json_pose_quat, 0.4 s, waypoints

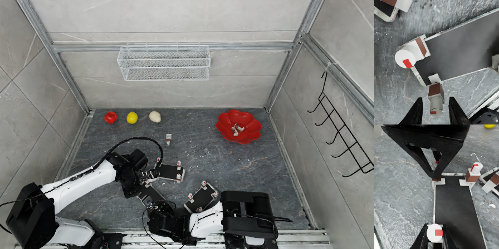R 118 96 54, 58 64 -51, 75 -66 1, 17. L 186 170 73, 2 0 -100, -89 -45 -2, 31. Camera -122 -57 879, 65 0 -76, -1 -100 0
{"right": {"position": [0.118, 0.096, 0.054], "rotation": [0.199, -0.791, -0.358, -0.454], "gripper": 0.017}, "left": {"position": [0.186, 0.170, 0.073], "rotation": [0.007, -0.851, 0.526, -0.007], "gripper": 0.031}}

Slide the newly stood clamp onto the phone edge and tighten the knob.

{"right": {"position": [0.118, 0.095, 0.054], "rotation": [0.198, -0.791, -0.358, -0.455], "gripper": 0.000}, "left": {"position": [0.187, 0.168, 0.073], "rotation": [0.004, -0.857, 0.516, -0.010], "gripper": 0.032}}
